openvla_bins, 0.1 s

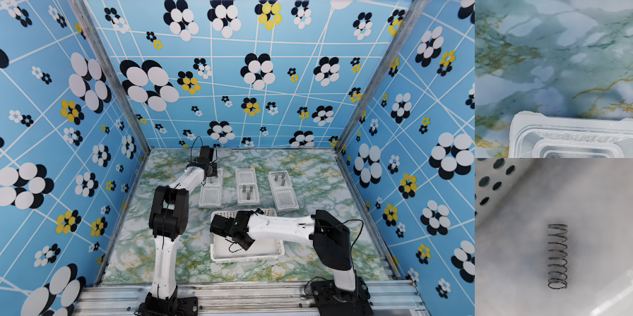R 21 312 806, 7 37 93, 74 60 -29, 29. L -150 61 1020, -4 5 100, 100 -3 4, 15. Camera 878, 1 -66 -75

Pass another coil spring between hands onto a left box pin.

128 128 128 128 128 128 78 128 130 130 128 128 128 0
